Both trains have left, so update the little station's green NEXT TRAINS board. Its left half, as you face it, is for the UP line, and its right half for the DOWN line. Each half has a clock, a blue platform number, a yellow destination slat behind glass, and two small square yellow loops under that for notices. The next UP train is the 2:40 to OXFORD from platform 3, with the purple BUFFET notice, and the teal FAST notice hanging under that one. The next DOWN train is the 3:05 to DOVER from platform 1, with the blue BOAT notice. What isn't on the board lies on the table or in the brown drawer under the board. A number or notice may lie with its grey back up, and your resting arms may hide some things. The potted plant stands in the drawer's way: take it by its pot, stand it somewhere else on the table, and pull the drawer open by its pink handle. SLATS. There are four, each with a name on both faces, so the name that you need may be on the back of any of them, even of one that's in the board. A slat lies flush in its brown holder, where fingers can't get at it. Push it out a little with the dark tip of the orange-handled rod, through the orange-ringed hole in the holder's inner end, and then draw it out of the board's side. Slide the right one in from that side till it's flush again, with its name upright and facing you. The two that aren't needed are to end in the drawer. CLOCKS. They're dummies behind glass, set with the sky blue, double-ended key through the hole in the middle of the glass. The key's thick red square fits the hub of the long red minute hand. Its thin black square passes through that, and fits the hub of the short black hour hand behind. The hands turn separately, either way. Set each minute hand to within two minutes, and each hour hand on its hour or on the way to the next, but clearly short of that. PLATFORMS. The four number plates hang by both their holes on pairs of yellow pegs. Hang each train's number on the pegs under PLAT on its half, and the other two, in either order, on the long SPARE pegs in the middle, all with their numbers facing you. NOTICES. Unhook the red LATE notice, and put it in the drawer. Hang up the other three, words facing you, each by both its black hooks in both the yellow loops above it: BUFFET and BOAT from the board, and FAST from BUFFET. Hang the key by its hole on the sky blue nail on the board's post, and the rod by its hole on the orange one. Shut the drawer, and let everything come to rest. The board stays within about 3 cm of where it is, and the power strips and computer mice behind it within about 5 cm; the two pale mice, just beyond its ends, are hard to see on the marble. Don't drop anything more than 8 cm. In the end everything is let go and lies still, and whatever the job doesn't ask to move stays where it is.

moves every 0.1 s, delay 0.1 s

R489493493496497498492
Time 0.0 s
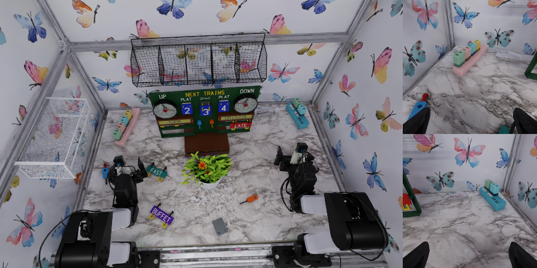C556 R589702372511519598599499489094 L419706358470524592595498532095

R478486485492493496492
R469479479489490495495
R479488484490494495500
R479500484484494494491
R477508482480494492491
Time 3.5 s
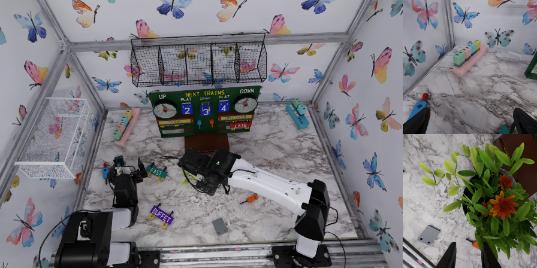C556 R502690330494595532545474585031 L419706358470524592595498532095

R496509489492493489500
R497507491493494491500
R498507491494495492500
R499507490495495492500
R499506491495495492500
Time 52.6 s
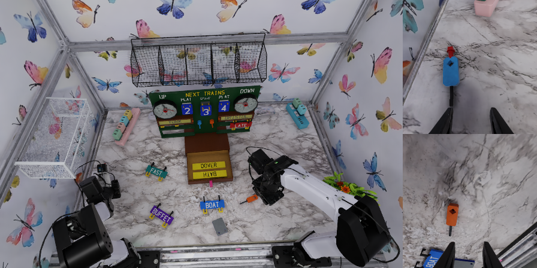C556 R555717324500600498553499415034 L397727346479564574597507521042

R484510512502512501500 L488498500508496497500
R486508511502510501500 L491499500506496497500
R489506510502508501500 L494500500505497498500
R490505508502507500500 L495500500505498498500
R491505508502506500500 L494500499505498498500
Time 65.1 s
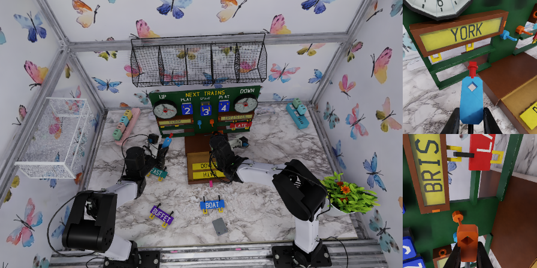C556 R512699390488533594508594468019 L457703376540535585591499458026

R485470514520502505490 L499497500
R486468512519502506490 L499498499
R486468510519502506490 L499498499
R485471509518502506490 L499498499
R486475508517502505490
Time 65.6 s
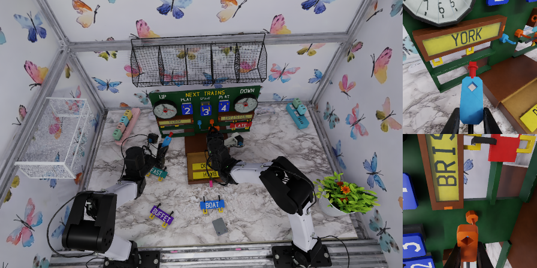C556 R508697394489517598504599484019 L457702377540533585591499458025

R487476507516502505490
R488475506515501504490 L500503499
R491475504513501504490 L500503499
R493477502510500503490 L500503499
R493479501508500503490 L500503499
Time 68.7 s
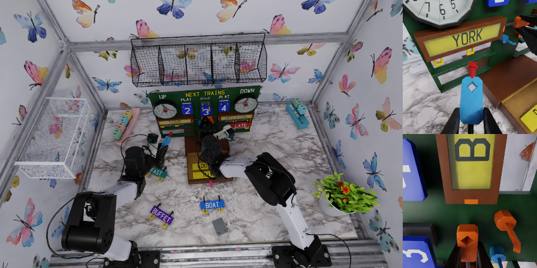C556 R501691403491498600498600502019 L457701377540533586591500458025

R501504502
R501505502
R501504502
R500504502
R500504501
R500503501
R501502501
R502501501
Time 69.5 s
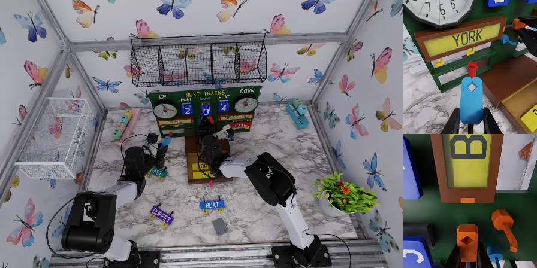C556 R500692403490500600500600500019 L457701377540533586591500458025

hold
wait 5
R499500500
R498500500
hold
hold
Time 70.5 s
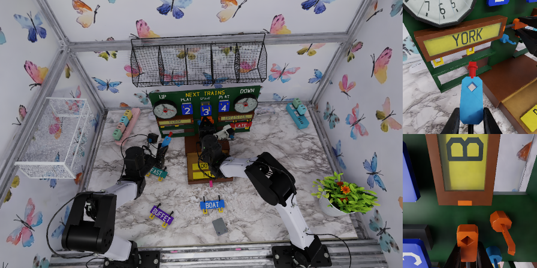C556 R501692404490500600499600500019 L457702377540533585591500458025

R498498500
R498498500
R499498500
hold
hold
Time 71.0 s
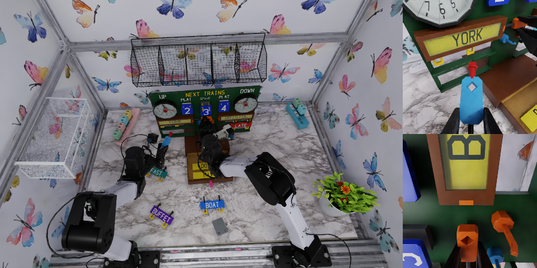C556 R500692404490500600499600500019 L457702377540533585591500458025

R498501500
R496500500
R496500500
R498501500
hold
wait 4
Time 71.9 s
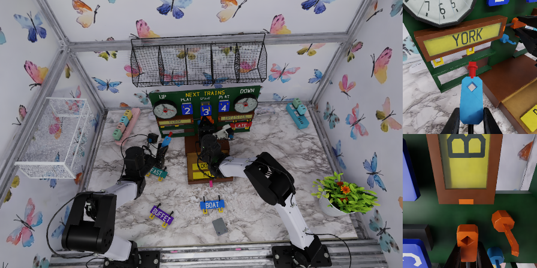C556 R500692404491500600499600500019 L457702377540533585591500458025

hold
hold
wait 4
R493501500
R488500499
R488500499
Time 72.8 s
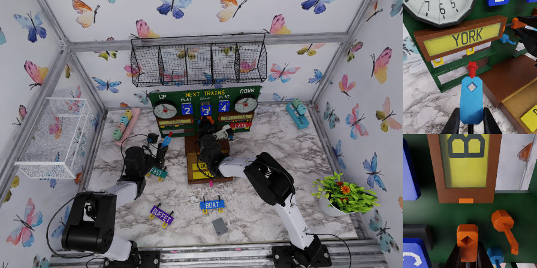C556 R500692404493499600499600500019 L457702377540533585591500458025

R484500500499497499490
R482500500499495499490
R479500500499494499490
R478500499499493499490
R476500498499493499490
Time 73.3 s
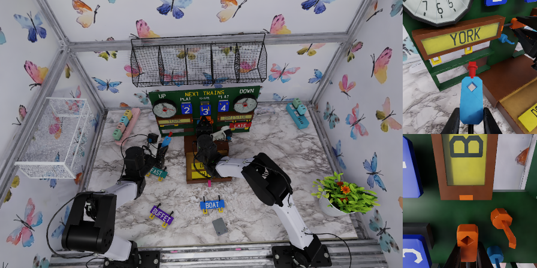C556 R499692404498500600499600500019 L457702377540533585591500458025

R474500498500492499490
R475500497500491499490
R476500497500490499490
R483500496500492499490
R493500497500496499490
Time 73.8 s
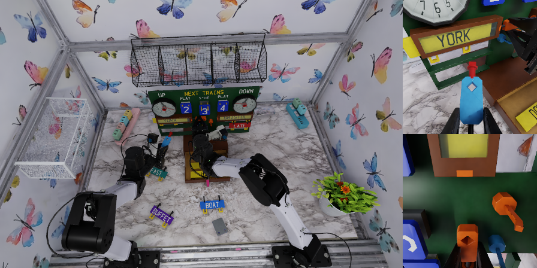C556 R494692404495500600499600500019 L457702377540533585591500458025

R495500496500497499490
R495500496500497499490
R495500496
R495500496
R496500497
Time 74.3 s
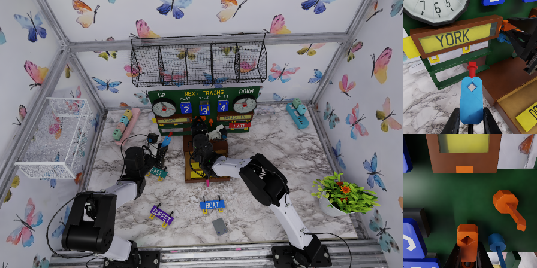C556 R494692404493500600499600499019 L457702377540533585591500458025

R496500497
R497501497
R497501497
R497501497
R497500497
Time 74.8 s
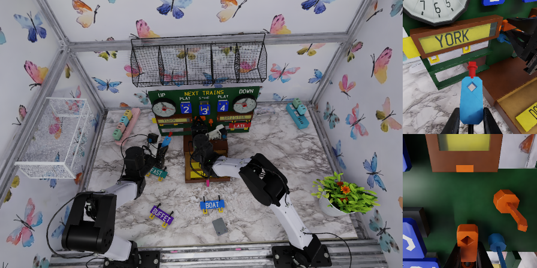C556 R493692404492500600499600500019 L457702377540533585591500458025

R498501497
R498501497
R498501497
R498501497
R498501497
R502501498
R507501499499501500490
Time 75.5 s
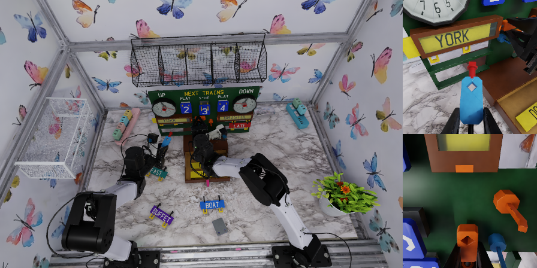C556 R493692404492500600499600500019 L457702377540533585591500458025

R511501500
R514501500
R518500500499504499490
R520500500498505499490
R519500500498507499490
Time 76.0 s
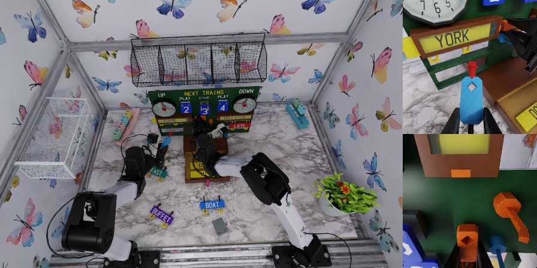C556 R494692405487499599499600501019 L457702377540533585591500458025

R518500499498507499490
R520500499498507499490
R523500499498507499490
R524500499498508499490
R524500500499508499490
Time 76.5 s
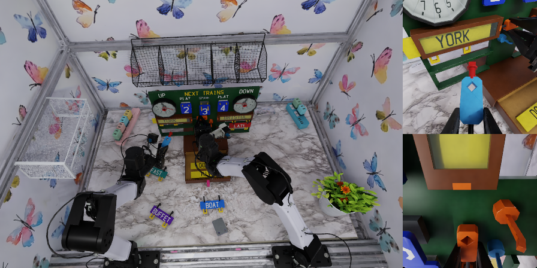C556 R496692405486499599499600501019 L457702377540533585591500458025

R524500500499507499490
R524500500499507499490
R521500500498507499490
R517500500498506499490
R515493504500506501490
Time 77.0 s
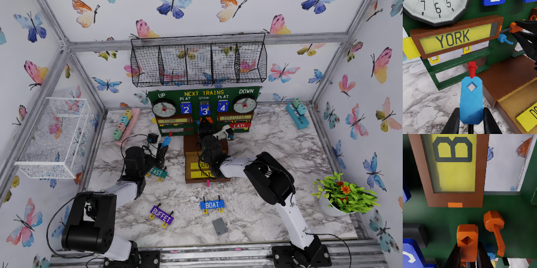C556 R500695404487501599501600499019 L457702377540533585591500458025

R515486506502506502490
R515484506502507503490
R515484506502507503490
R515485506502506503490
R513485506502505503490
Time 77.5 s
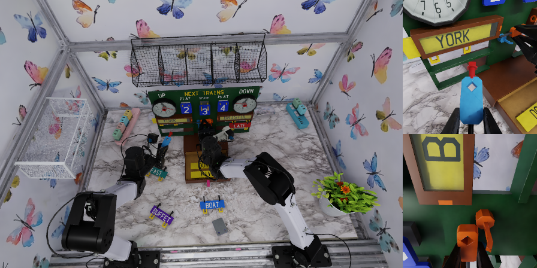C556 R500696403488503599502600497019 L457702377540533585591500458025

R510486504502504503490
R508491504502503502490
R504496503
R501498502
hold
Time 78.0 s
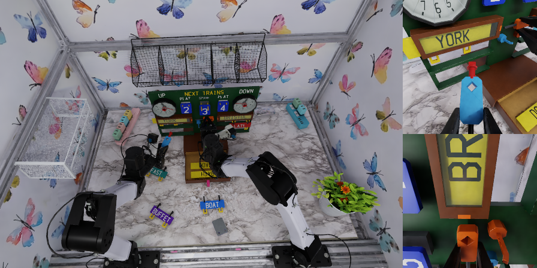C556 R503693404492501600501600499019 L457702377540533585591500458025

hold
hold
hold
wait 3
R499502500
R499502500
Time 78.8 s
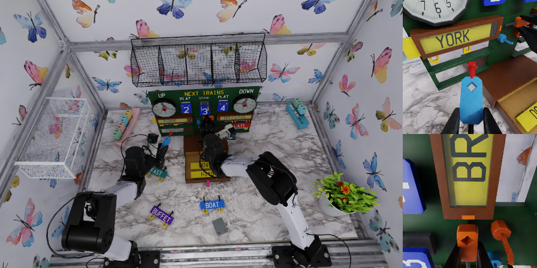C556 R503692404492500600500600500019 L457702377540533585591500458025

R499503500
R500503493
R500503488
R500504484
R501504486
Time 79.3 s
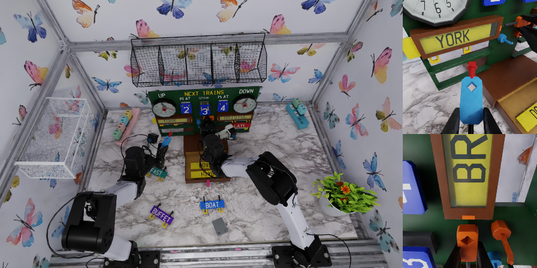C556 R503692404492500600500600500019 L457702377540533585591500458025

R500497485
R501493485
R502493485
R502494485
R502496485
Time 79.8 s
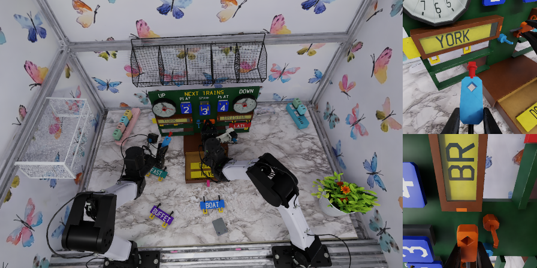C556 R504693400492500600500600500019 L457702377540533585591500458025

R502497486
R501497489
R501496492
R501497493
R501497494
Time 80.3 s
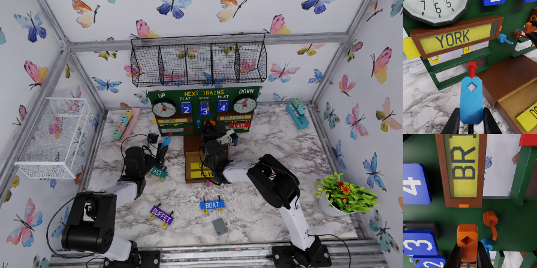C556 R504693398492500600500600500019 L457702377540533585591500458025

R501497494
R500497495
R499499496
R500501498
R500502500
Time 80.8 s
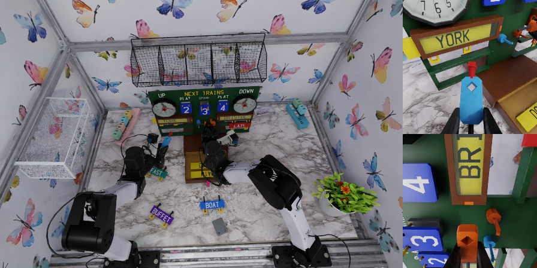C556 R504692397492500600499600500019 L457702377540533585591500458025

R501502500
R500501501
hold
R499500508
R498500515
R497500515
R495504517
R496513517497501498490
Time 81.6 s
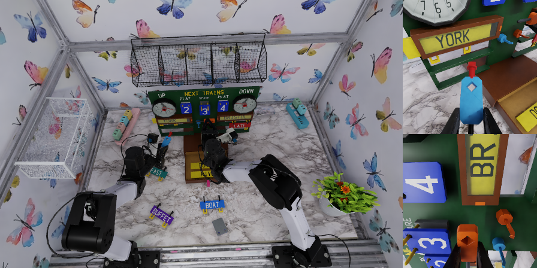C556 R504688398492497600497600503019 L457702377540533585591500458025

R494518517496500497490
R494522516495500496490
R495524515495500496490
R494524514495500496490
R493523511496500497490
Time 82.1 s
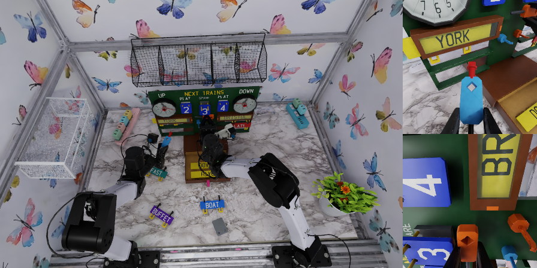C556 R502686402494497600497600503019 L457702377540533585591500458025

R493522508496499497490
R494522506496499497490
R494522505496499497490
R495521505497499497490
R495521505497499498490
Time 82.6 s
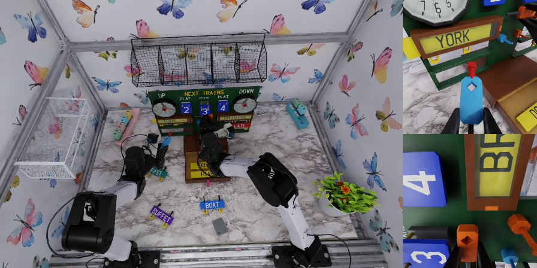C556 R501687403494498600497600502019 L457702377540533585591500458025

R496521505497499498490
R496520505497499498490
R496517504497499498490
R497510503
R498502502
R499499501
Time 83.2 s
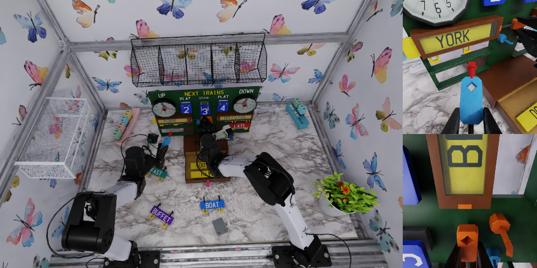C556 R500692404493501600500600499019 L457702377540533585591500458025

hold
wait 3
R500500500
R499500500
R498500501
R497500501
